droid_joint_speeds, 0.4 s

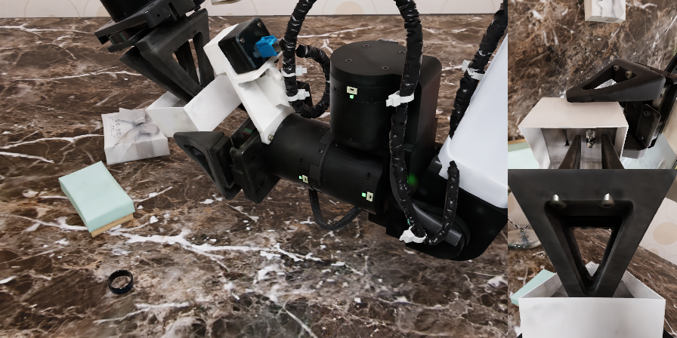R joints 54 109 29 74 3 -12, 269 51 111, 62 78 -11, 78 -59 20, 70. L joints -30 103 86 -67 29 11, 268 62 143, -16 -47 -87, -63 -63 46, 19. Camera -146 9 397, 76 0 -65, 0 -100 -1

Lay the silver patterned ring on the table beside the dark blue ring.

[0.00, 0.00, 0.00, 0.00, 0.00, 0.00, 0.30, 0.00, 0.00, 0.00, -0.01, 0.00, 0.02, 0.98]
